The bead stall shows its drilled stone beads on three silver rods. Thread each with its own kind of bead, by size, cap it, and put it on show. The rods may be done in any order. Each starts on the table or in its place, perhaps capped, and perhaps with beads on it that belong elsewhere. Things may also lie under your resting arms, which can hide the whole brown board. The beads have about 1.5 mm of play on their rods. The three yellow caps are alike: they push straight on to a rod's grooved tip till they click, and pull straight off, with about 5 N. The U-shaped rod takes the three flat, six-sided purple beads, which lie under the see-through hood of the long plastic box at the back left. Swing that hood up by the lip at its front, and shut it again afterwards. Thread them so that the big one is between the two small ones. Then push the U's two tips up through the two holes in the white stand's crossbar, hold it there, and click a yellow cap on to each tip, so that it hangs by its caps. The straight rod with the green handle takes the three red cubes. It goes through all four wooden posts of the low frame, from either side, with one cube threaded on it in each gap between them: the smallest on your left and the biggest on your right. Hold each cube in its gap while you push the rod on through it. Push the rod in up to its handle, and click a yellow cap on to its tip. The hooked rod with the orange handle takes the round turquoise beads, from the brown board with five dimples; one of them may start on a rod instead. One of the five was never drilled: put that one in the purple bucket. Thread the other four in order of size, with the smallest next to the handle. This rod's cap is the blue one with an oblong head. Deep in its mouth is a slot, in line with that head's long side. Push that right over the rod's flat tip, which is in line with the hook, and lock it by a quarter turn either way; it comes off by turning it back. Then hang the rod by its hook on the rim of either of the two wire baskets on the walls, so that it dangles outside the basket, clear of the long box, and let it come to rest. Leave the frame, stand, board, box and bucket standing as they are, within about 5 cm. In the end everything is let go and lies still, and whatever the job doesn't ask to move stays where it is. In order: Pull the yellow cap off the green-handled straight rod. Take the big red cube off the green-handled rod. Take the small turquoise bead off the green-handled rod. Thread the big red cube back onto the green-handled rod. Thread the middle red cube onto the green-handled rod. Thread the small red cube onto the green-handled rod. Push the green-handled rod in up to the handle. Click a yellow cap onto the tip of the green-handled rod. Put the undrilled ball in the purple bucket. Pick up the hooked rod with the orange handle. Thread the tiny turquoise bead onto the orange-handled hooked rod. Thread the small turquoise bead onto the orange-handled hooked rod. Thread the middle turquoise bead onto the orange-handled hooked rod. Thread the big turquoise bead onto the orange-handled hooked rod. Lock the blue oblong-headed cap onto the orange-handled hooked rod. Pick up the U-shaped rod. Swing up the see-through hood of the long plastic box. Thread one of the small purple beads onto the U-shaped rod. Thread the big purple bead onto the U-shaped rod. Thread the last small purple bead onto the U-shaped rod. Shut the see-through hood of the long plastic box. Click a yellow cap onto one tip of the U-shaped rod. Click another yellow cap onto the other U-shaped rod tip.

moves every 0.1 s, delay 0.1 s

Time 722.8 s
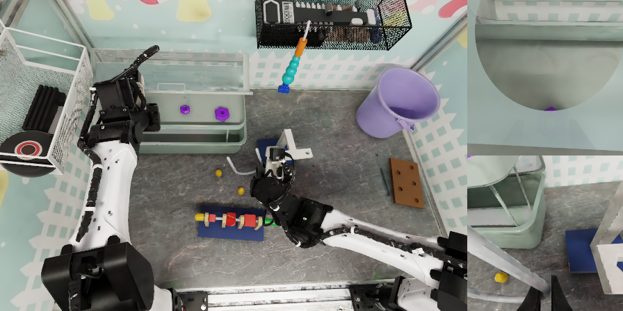C566 R532659313482548586598514513009 L449641347496569572600501504044

L505498505502502498500
L505498504502502499500
L505498503
L504498503
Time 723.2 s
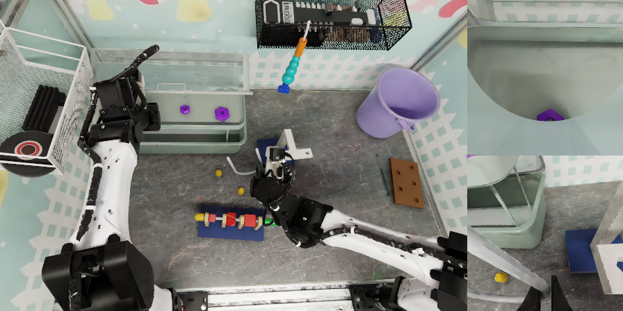C566 R532659313482548586598514513009 L449641347497569572600500504044

L503499502
hold
hold
hold
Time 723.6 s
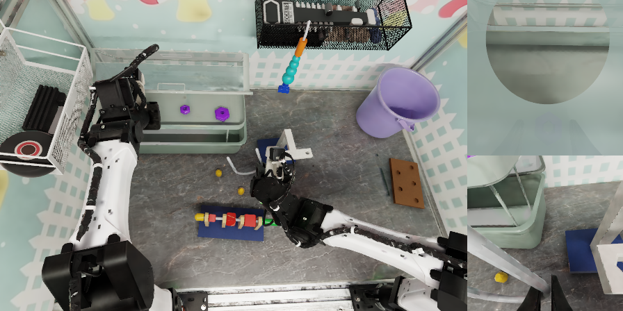C566 R532659313482548586598514513009 L450640348498568574600500503044

hold
L500502499
L500502499
L500502499
L500502499
L500502499
L500502499
L500502499
L500502499
hold
L500502499
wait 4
